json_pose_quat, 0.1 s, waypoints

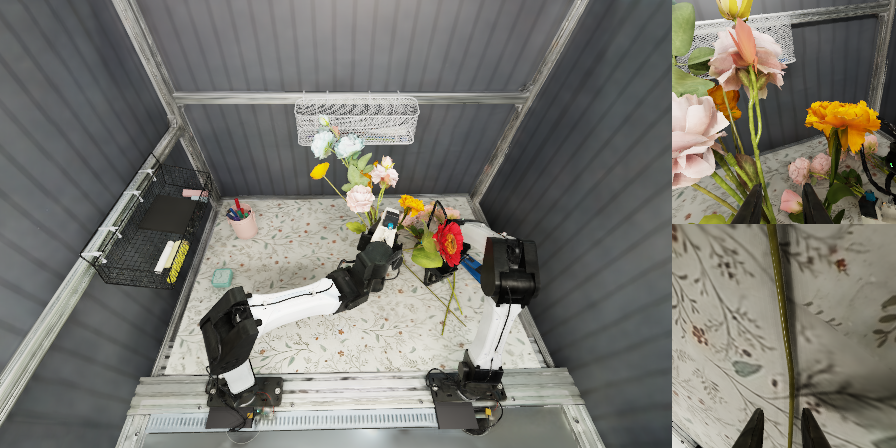R 315 -272 30, -22 36 -91, 44 -80 -42, 24. L 338 -81 327, 96 -29 -4, -29 -95 -13, 24. Camera -123 56 894, 63 -1 -78, -2 -100 0
{"right": {"position": [0.315, -0.272, 0.030], "rotation": [0.205, -0.946, -0.244, 0.062], "gripper": 0.024}, "left": {"position": [0.338, -0.081, 0.327], "rotation": [0.055, 0.704, -0.153, 0.691], "gripper": 0.024}}

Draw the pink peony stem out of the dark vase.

{"right": {"position": [0.311, -0.284, 0.080], "rotation": [0.202, -0.946, -0.247, 0.065], "gripper": 0.029}, "left": {"position": [0.380, -0.072, 0.341], "rotation": [-0.045, 0.648, -0.122, 0.750]}}
